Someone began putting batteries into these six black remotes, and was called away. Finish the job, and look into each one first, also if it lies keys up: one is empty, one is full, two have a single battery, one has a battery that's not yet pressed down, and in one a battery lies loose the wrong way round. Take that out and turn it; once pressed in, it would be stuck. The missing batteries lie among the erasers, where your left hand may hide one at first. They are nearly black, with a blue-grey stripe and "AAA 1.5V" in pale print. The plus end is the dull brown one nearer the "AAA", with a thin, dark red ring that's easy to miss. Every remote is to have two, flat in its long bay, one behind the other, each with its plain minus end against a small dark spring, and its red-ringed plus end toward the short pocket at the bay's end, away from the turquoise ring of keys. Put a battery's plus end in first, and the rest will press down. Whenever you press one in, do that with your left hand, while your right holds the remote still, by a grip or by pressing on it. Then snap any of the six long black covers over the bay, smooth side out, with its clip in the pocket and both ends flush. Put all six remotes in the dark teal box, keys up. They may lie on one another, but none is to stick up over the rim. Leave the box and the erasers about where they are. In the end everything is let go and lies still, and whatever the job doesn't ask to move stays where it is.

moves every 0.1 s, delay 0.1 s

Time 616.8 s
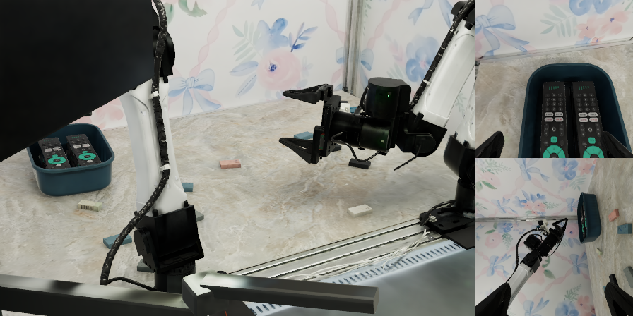C524 R528615558409502541501600496089 L409628581470565570593504536087

L500502499
hold
hold
hold
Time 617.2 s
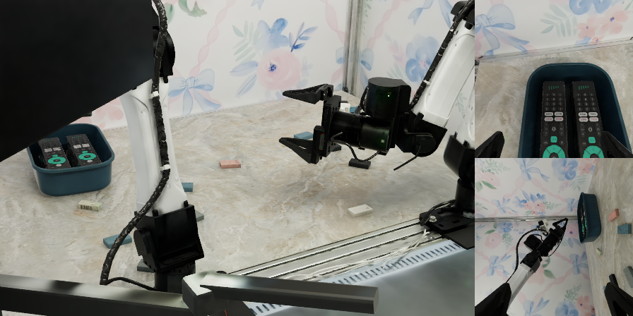C524 R528615558409502541501600496089 L409628581470565570593504536087

hold
hold
hold
hold
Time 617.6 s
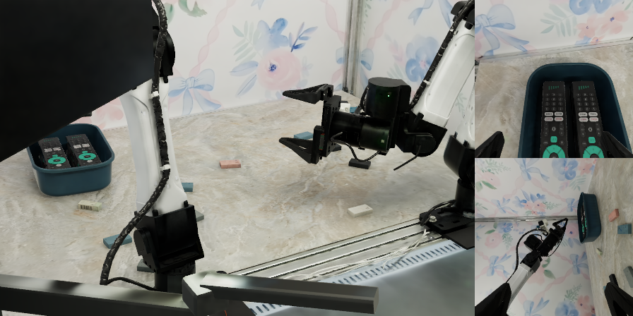C524 R528615558409502541501600496089 L409628581470565570593504536087

hold
hold
hold
hold
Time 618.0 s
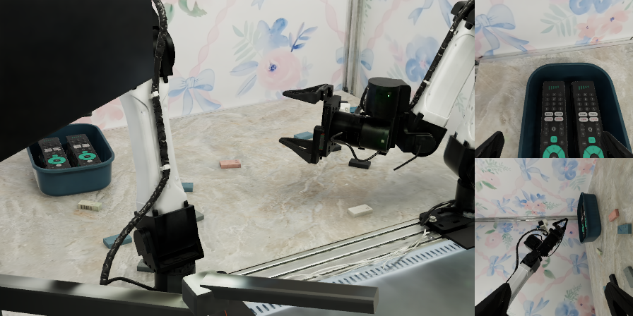C524 R528615558409502541501600496089 L409628581470565570593504536087

done
